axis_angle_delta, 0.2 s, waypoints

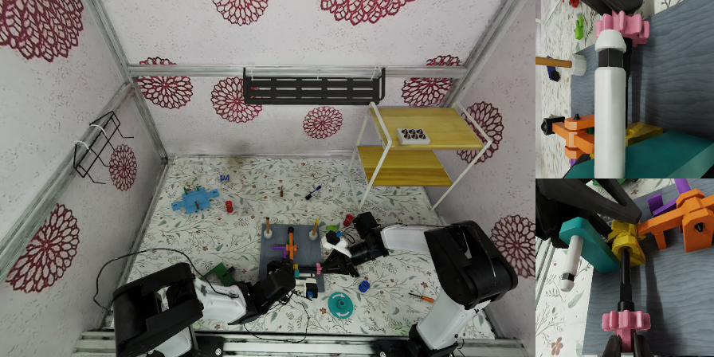R 220 -94 50, -21 84 -51, 92 -2 -40, 12. L 217 21 51, 68 -45 -58, -65 2 -76, 39. Camera -74 76 833, 65 2 -76, 2 -100 -1

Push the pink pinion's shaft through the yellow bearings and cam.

right position: 0.0 0.8 0.0; rotation: -0.11 -0.96 -0.25 0.1; gripper: 0.0
left gripper: 0.0
